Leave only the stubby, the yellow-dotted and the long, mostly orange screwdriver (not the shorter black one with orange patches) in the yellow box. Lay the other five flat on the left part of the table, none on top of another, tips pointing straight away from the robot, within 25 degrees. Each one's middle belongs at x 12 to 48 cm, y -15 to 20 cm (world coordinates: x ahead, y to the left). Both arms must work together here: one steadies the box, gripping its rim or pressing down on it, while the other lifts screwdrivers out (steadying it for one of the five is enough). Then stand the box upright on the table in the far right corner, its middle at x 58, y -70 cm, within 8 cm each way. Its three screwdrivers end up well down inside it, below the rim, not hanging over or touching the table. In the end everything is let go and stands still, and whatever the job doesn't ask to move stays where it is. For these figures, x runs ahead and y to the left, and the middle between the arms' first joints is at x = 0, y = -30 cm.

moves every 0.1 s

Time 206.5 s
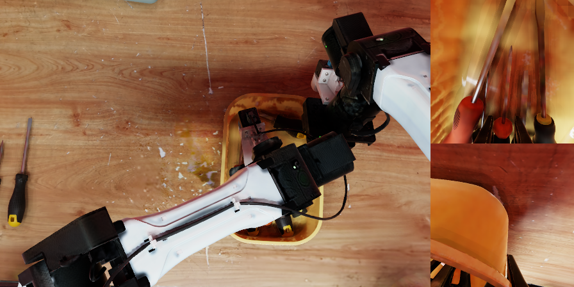C581 R544681279484595473599516499004 L521690266497599511597499526021

L496502498
L496502498
L496502498
L496502498
L496502498
L496501498
L496502498
L496502498
L496502498499500502479
L496501498499500502479
L498501499499500501483
L498501499499500501483
L498501499499500501483
L498488499
L498474499
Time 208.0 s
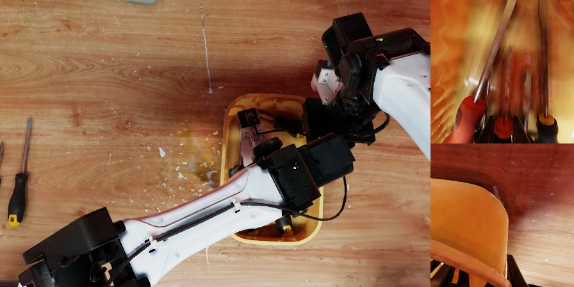C581 R544681279484595473599517500004 L520690266496599511597501526018

L498460499
L501448501
R502499501 L504441502
L509437505502500494490
L511449506503500493490
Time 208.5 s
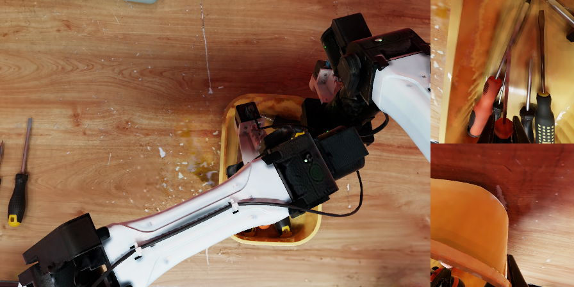C581 R544681279483595473598517500004 L517678265489599508596509526018

L511463505504500492490
L510475505504500492490
L512478506504500492490
L514478507504500491490
L515478508505500490490
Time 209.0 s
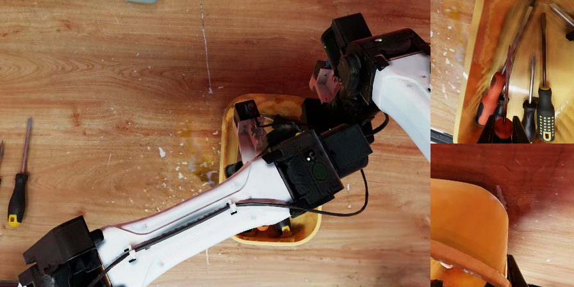C581 R544681279483595473598517500004 L516675264487599507596511526018

L515479508505500490490
L514481507504500491490
L512483506504500492490
L509489505503500494490
L503497502
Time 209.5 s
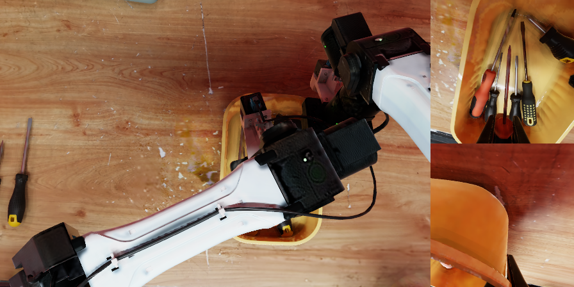C581 R544681279484595473599516500004 L520669266496599511597501526018

L500502500
L499505500
L497505499
L497505499
L497505499
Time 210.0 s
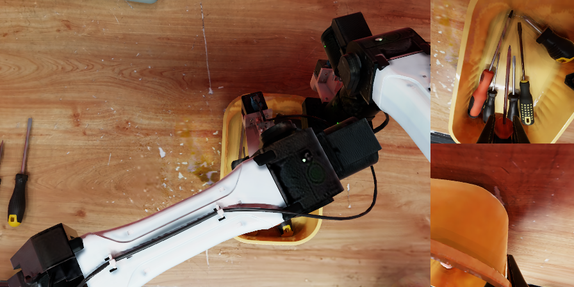C581 R544681279484595473599516500004 L520669266497599512597500526018

L497504499
L498503499
L499502500
hold
hold
L487499499499504501490
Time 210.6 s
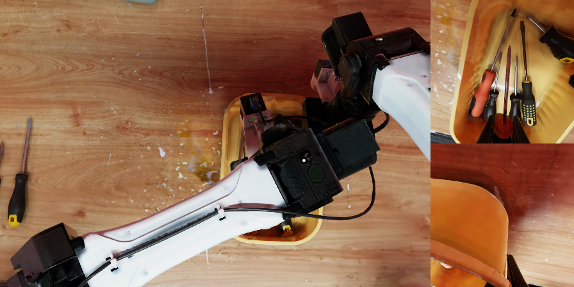C581 R544681279484595473599516500004 L520670266496599511597501526018

L474498498500507501490
L462496497500510500490
L459488502501511497490
L462486506502511495490
L464490505502512496490
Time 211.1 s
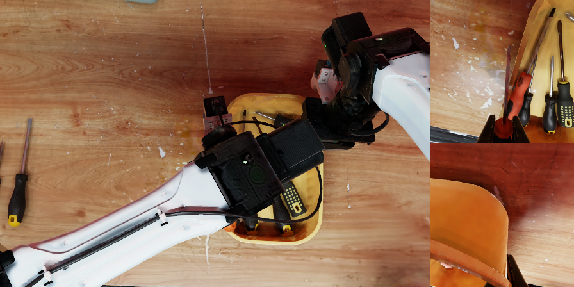C581 R544681279484595473599516500004 L503669264494599509599504516018

L464496503502511497490
L463500502502510498490
L462500503502508497490
L462500503502507497490
L462500503502506497490
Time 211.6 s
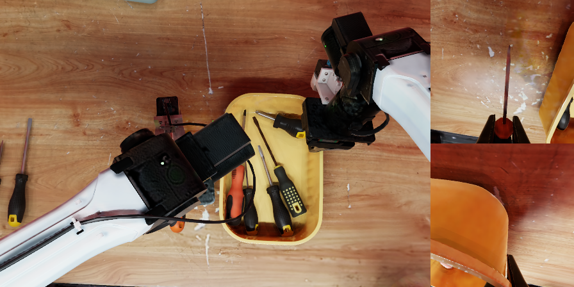C581 R544681279484595473599516500004 L487670264496599510600504509018

L463501503502506498490
L462502502502506498490
L462503502501506498490
L461503502501506498490
L461503502501506498490
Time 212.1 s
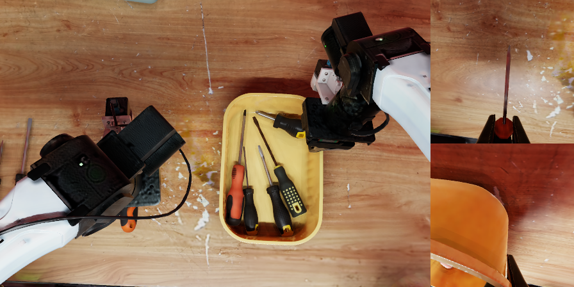C581 R544681279484595473599516500004 L469671264497599510600503506018

L461504501502506498490
L461504501502506499490
L461504501502507499490
L461504502501507499490
L460504501501507499490
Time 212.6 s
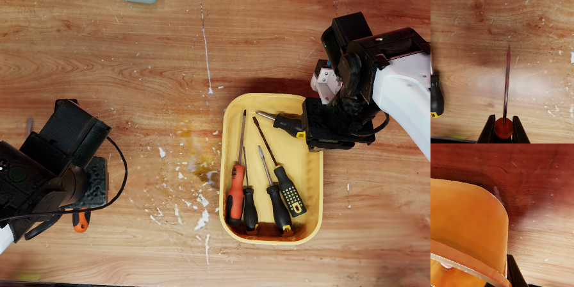C581 R544680279484595473599516500004 L449673263498599510600502504018

L460504500501508499490
L461507500501508499490
L462510500501509499490
L469520501501509499490
L476528502501508499490
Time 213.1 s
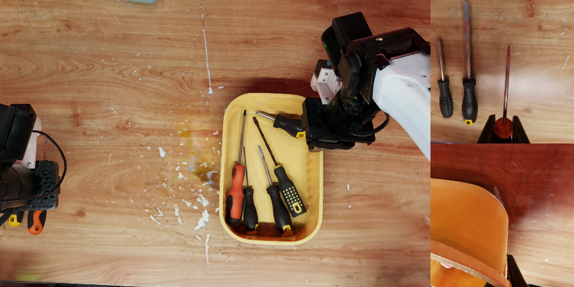C581 R544680279484595473599516500004 L432678262498600508600502502018

L489532504502508499490
L497532508503506499490
L502527511504505499490
L502522512504503499490
L502513512504502499490
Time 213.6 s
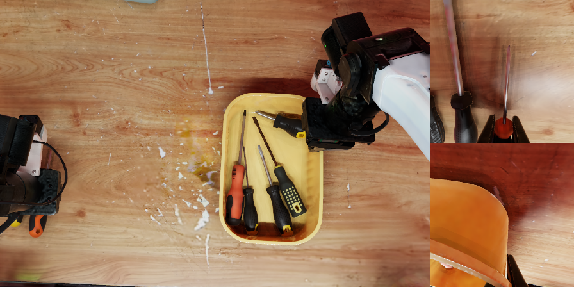C581 R544680279484595473599516500004 L430689261498600508600502497018

L501508510504501499490
L501504507503501499490
L501504505
L500492504501501499514
L500482503500501499514
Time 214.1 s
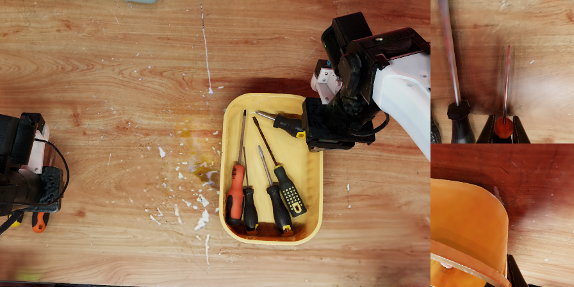C581 R544680279484595473599516500004 L430689263499599510600502496024

L504468503500500499512
L509456505
L522461504
L533472499499499500500
L539486496497497500500
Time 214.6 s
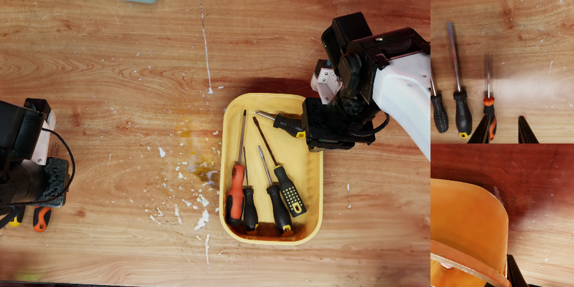C581 R544680279484595473599516500004 L439677265501599513600500491030

L540492497498494501500
L540494501499492501500
L540493505500491501500
L540492508501491501500
L540492509502491502500
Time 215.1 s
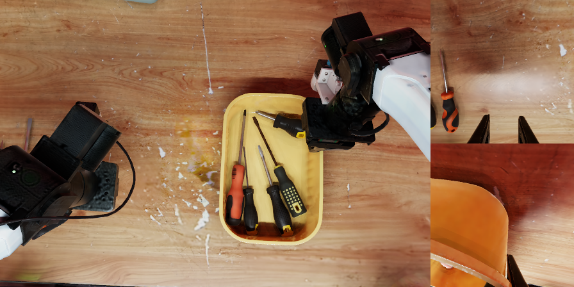C581 R544680279484595473599516500004 L457675263502599510600499492030

L541493508502492502500
L540493507502492502500
L540494507502492502500
L540494507502492502500
L541494507502493502500
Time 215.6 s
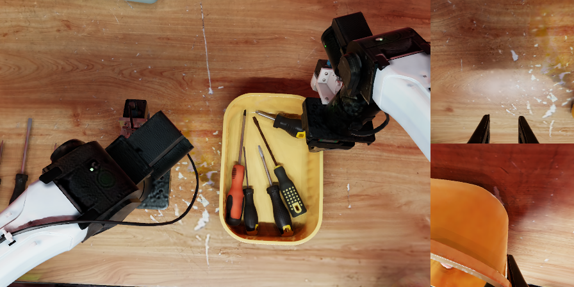C581 R544680279484595473599516500004 L476673264502599511600499495030

L540494507502493503500
L540495506502493503500
L540495505502494503500
L539497502502494503500
L539497501502494503500
